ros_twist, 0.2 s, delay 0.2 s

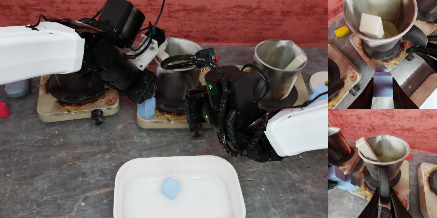R 395 -50 121, 86 29 -41, 32 -95 0, 17. L 388 63 136, 44 -35 -83, -61 -79 0, 29. Camera -85 29 599, 67 -2 -74, 0 -100 2

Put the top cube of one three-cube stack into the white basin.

right_twist: {linear: {x: 0.000, y: 0.000, z: 0.000}, angular: {x: 0.00, y: 0.00, z: 0.00}}
right_gripper: {position: 0.000}
left_twist: {linear: {x: -0.095, y: -0.025, z: -0.009}, angular: {x: -0.12, y: -0.04, z: -0.44}}
left_gripper: {position: 0.014}
